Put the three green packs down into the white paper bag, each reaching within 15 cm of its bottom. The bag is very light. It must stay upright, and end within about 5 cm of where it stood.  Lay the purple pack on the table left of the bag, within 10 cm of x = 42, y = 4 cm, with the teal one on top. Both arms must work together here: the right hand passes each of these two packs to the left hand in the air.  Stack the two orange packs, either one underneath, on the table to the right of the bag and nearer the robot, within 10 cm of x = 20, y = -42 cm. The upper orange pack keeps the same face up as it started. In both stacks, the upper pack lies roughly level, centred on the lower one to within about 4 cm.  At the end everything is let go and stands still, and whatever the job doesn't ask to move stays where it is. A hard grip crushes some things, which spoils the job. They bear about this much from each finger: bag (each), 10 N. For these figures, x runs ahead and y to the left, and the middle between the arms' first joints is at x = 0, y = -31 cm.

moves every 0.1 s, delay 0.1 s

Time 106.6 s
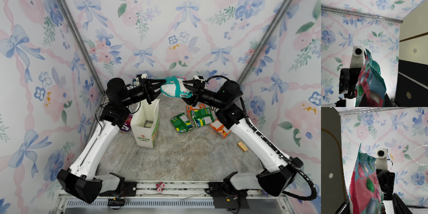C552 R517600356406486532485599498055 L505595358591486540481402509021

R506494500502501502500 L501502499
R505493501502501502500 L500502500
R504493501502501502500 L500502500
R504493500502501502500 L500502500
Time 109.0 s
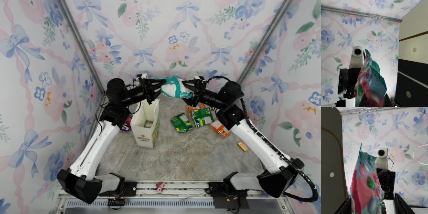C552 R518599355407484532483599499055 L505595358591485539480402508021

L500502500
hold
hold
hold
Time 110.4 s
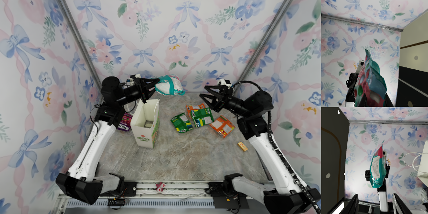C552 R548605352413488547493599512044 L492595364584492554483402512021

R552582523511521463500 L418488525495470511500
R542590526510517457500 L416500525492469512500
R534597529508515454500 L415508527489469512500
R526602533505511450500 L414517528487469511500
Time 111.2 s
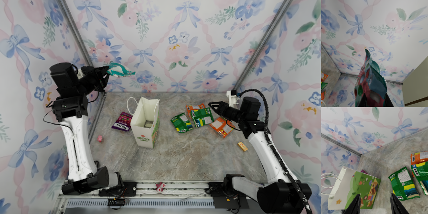C552 R570649371442536573570569521044 L440593376533513593493402516021

R523593530495492445500 L440569515490480509500
R523589528492488446500 L459585513492488506500
R522581528491484448500 L476577510498493506500
R519567525491482454500 L491567506504496507500
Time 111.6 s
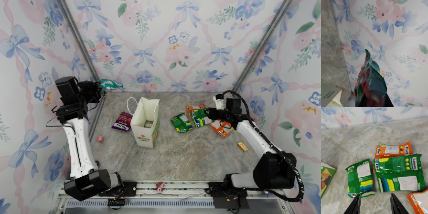C552 R576678381464567565593527524044 L423622379512533594492406534021

R518559520490481460500 L496556505508497508500
R514545511491484469500 L497552507509498509500
R510535506491486477500 L498554509509498508500
R505522498493491485500 L500556510509498508500
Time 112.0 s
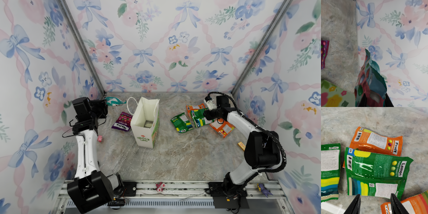C552 R581694390482581556592494538044 L422652377508539592491409539021

R501514496494494492500 L500557510509498507500
R499511492494496496500 L501551510513499507500
R498510492494497498500 L500548513516499507500
R497510492494498499500 L501549513517499506500
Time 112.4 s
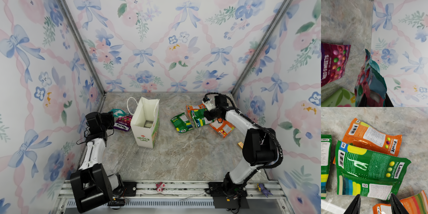C552 R583696391487583554589485543044 L424682376506540591493409540021

R497510493494498499500 L502547513518500505500
R497509494495499500500 L500532513519500505500
R497507495496499500500 L499518514519500505500
R498504496 L499509512516500505500
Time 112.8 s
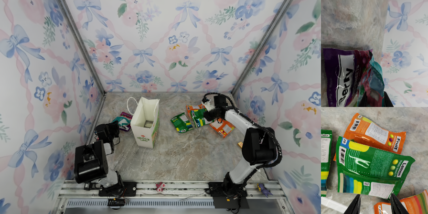C552 R582698390487585551588486545044 L425702377506536593493407536021

R499502498 L500510508511500504500
L500507505508500503500
L500506503506500502500
L500504502504500502500
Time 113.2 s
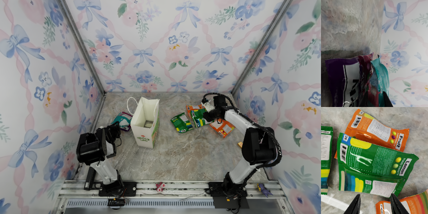C552 R582699389487586550588487545044 L425707379505527596495404528020

L501503501503500501500
L501502500
L501502500
L501503500
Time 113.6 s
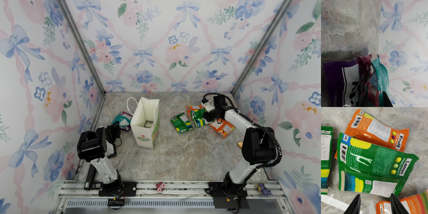C552 R582699389487586550588487545044 L425707379505525597496403525020

L501504500
L501504500
L501504499
L501503499
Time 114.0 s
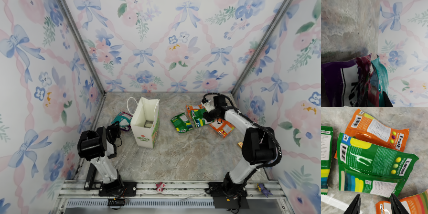C552 R582699389487586549588487545044 L425707379505523597497403524020

L501503499
L501503499
L500503499
L500503499
L500502499
L500502500
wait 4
R500507499500505503500 L500498500499500500525
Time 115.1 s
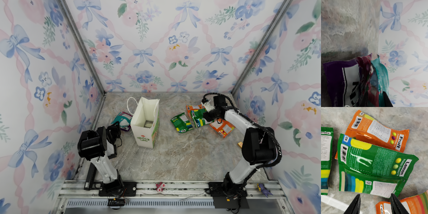C552 R582699389487586550588487546044 L425707379504524597497403524020

R501513497500509507500 L500495500499500500525
R501516496500510508500 L500492498500500500524
R501512497500510508500 L500487497502500501511
R499511505501508506500 L499490490500500502506
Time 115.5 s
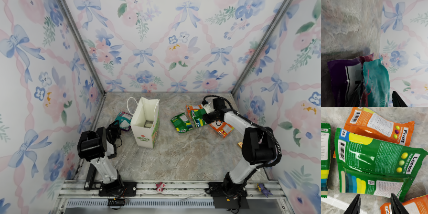C552 R582704387486586549591491541044 L425707379505526597496403526051

R498514510502506504500 L499493483497500502500
R499518510501504502500 L499491472495501503500
R499520508 L497492463492501505500
R499518508 L497483458489505512500
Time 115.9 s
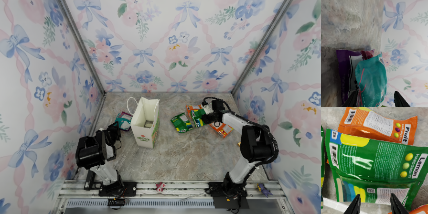C552 R581708389485585550593494537044 L426705373504529596497404529054

R499517509 L499479455485510518500
R499520510 L503471459481515525500
R498524509 L507471463475518529500
R499519506 L512467476471521532500
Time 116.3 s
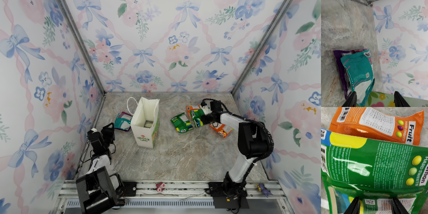C552 R581714393485585551593494536044 L423687361503534594523408532054

R499512502 L514465481470521534500
R501508496498501500476 L515463487470521536508
R501505492497501500476 L515463489471520537508
R503503490497502499488 L510468490473517535500
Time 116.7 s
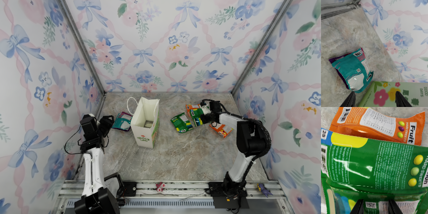C552 R580714395484583554593494536027 L426669362506551586556427539060

R503502489496502499500 L505470489476514532500
R503493488496502499500 L501480487480510526500
R503483487496502499500 L499487487484508521500
R503462487496502499500 L497497486488504514500
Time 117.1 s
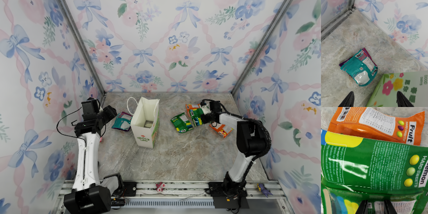C552 R580714395484583554593494536022 L430656364502566575580453538062

R503441489497502499500 L496500488492502509500
R503428494 L496500490496500506500
R502420498503501500500 L497497494498500504500
R502440497503501500500 L498495496500500503500
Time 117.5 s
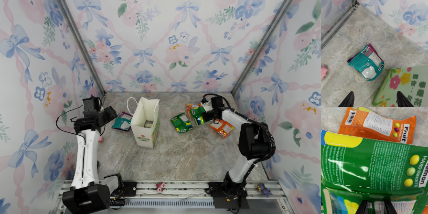C552 R581703393485586549593496536022 L430657361499572569584463540062

R503464493 L498494497
R502482492 L499493498
R502486494 L499493498
R501483498 L500495499
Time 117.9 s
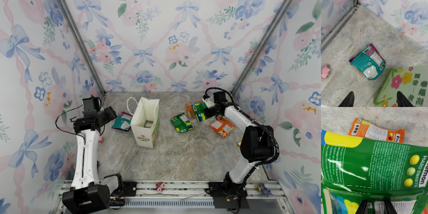C552 R581695392485586548593496536022 L429657361498572569585465540062

R501481501504501500500 L500497499
R501481502504501500500 L500498499
R501482503505501500500 L500498499
R501486504504501500500
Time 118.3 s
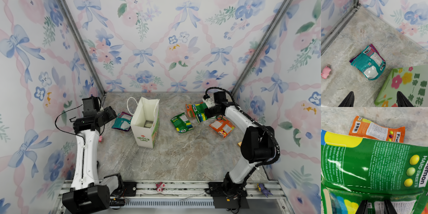C552 R581693391485586549593496536022 L429656360498572569585465540062

R501493502
R501499502
R501502501
R501502501
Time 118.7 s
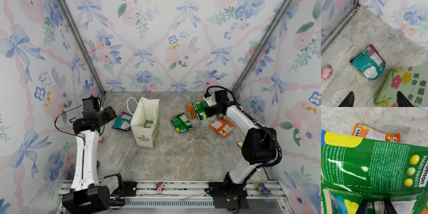C552 R581690392485584551593495536022 L429656360498572570585465539062

R500502501
R500502501
R500502501
R500502501
R500502501
R500502500
R500502501
R500502500
hold
R499502500
hold
R500502500
R493489496500499503500 L500486501502503502500
R485477491501498507500 L500472501505505503500
R472454482502496513500 L500446501511510506500
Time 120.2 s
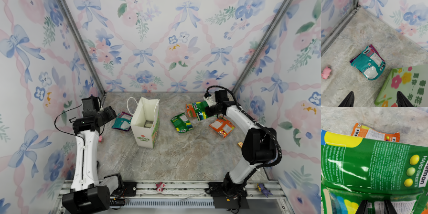C552 R581690392485585551594496535022 L429652360497570571586465537062

R459433473504493518500 L500432500513514508500
R451415466505491523500 L502424499515517509500
R448409462505490525500 L506423498514520510500
R451414459502490526500 L523431493514522510500
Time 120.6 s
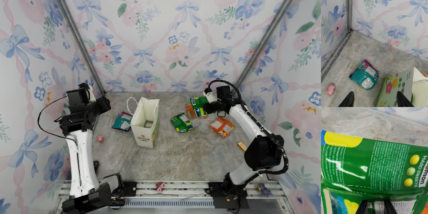C552 R571671387470578555592506540022 L428629361499556583592468522062

R453421456499490526500 L538436489515524511500
R455425454498489526500 L558451482515524511500
R457423453498489526500 L570458480516523511500
R458420452499489526500 L575465477516521510500
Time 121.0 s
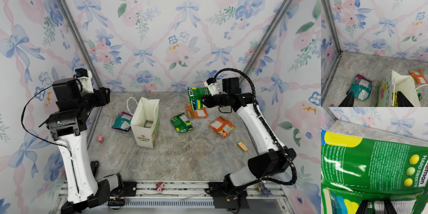C552 R558645379449565557584525548022 L440607358514541590597478495062

R458416452499489526500 L569462477519516510500
R457417453499489526500 L556463483519510509500
R457418454499488526500 L545465489518505508500
R446431462499488527500 L527471497515499506500
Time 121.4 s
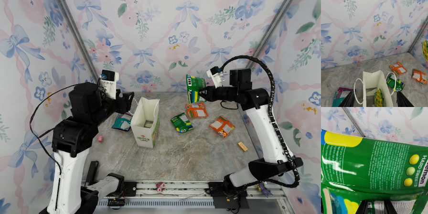C552 R544613366428544554570543558022 L470597346538528588592492462062

R435443472498487528500 L516475501513497504500
R419465490498488528500 L504482506509495502500
R412473504501490528500 L498487507506494501500
R408484517503493528500 L497489506504496500500
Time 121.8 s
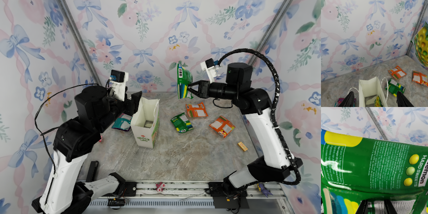C552 R520600356412524542547559566022 L474592345537521591593499462062

R408489526504495527500 L499492505503497499500
R419493526505499522500 L500494504503498499500
R431494522507501517500 L501495504
R452491514507503513500 L502496504
